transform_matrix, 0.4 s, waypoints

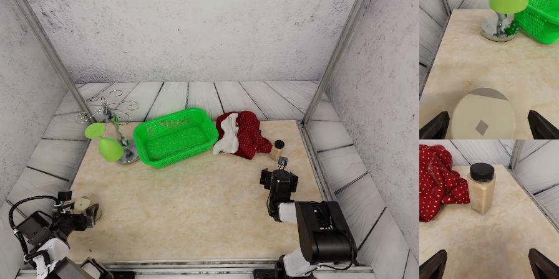R 383 -350 77, 85 -29 -44, -28 -96 8, 96. L 237 415 98, 86 -7 -50, -6 -100 4, 86. Camera -106 -59 898, 64 0 -77, -1 -100 -1
right matrix: 0.439 -0.281 0.853 0.383 -0.056 -0.956 -0.287 -0.350 0.897 0.078 -0.435 0.077; gripper: 0.096
left matrix: 0.501 -0.064 0.863 0.237 0.000 -0.997 -0.075 0.415 0.865 0.037 -0.500 0.098; gripper: 0.086

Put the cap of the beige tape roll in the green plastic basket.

right matrix: 0.439 -0.282 0.853 0.383 -0.056 -0.956 -0.287 -0.350 0.897 0.078 -0.435 0.077
left matrix: 0.509 -0.028 0.860 0.238 -0.005 -1.000 -0.030 0.423 0.861 0.011 -0.509 0.095; gripper: 0.077
